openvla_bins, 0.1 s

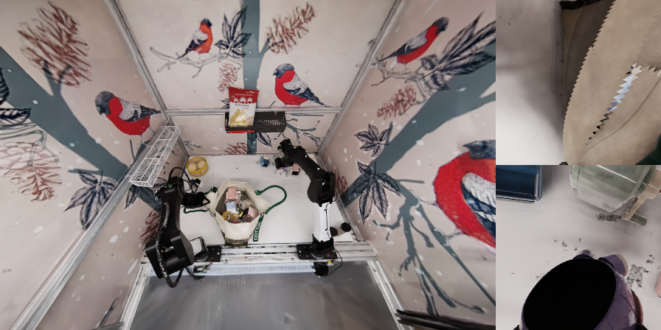R 234 5 980, -7 32 94, 98 -17 13, 64. L -224 204 760, 53 32 79, 84 -32 -44, 10. Camera 884, 0 -65 -76

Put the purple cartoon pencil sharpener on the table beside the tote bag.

132 132 137 127 127 127 68 128 128 128 128 128 128 14
